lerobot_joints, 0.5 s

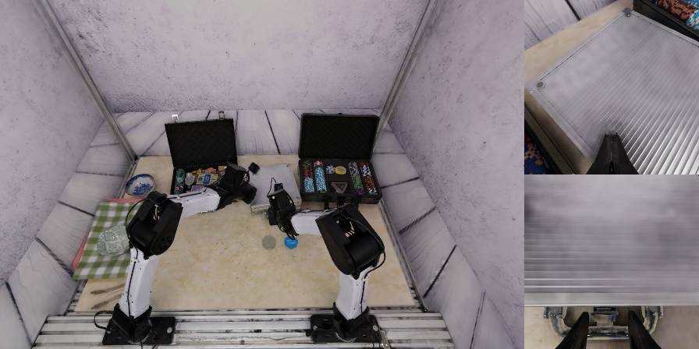R joints 30 107 52 3 13 15, 403 -128 40, 66 9 -75, 15 -99 1, 34. L joints -33 128 88 -1 4 4, 490 -27 78, 60 -48 -64, -64 -77 -2, 0. Camera -133 -58 884, 65 0 -76, -1 -100 0
{"right_j1.pos": 29.7, "right_j2.pos": 106.7, "right_j3.pos": 52.0, "right_j4.pos": 3.4, "right_j5.pos": 12.6, "right_j6.pos": 15.4, "right_grip.pos": 38, "left_j1.pos": -33.3, "left_j2.pos": 127.8, "left_j3.pos": 88.3, "left_j4.pos": -0.7, "left_j5.pos": 3.8, "left_j6.pos": 4.3, "left_grip.pos": 0}

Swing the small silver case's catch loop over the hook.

{"right_j1.pos": 29.8, "right_j2.pos": 105.6, "right_j3.pos": 52.1, "right_j4.pos": 2.3, "right_j5.pos": 12.0, "right_j6.pos": 15.0, "right_grip.pos": 39, "left_j1.pos": -33.4, "left_j2.pos": 129.1, "left_j3.pos": 87.5, "left_j4.pos": -3.7, "left_j5.pos": 4.2, "left_j6.pos": 4.2, "left_grip.pos": 0}
